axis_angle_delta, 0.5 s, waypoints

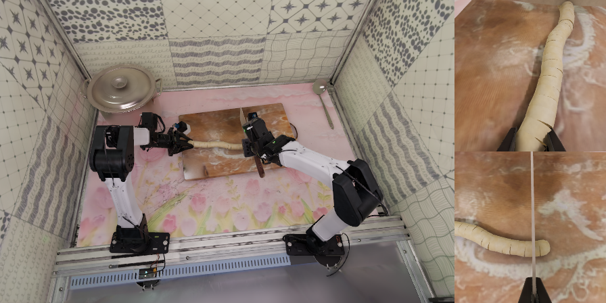R 342 -86 121, 62 14 -77, 22 -97 1, 3. L 390 161 34, 22 -85 -48, -97 -26 1, 26. Camera -185 20 944, 51 -1 -86, 1 -100 2

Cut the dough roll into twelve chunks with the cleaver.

right position: -0.1 -0.2 -1.4; rotation: -0.11 0.98 0.16 1.5; gripper: 0.0
left position: 0.0 0.0 0.1; rotation: -0.48 -0.85 -0.20 0.1; gripper: 2.5
